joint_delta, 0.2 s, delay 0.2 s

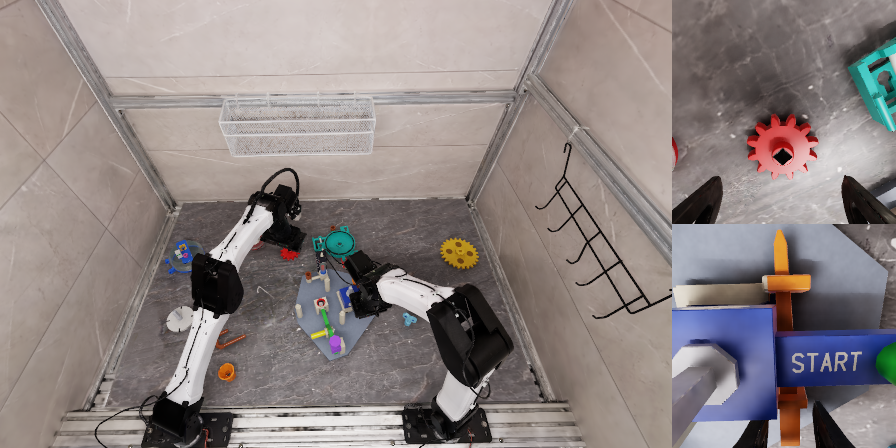R joints 31 100 59 -38 4 15, 290 -138 31, 19 4 -98, 27 -96 2, 32. L joints -21 150 145 -76 1 1, 503 108 55, 16 -7 -99, -37 -93 0, 82. Camera -104 -50 896, 64 0 -77, -2 -100 -1

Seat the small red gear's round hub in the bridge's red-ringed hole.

R500500500500500500501 L502503445558500502501
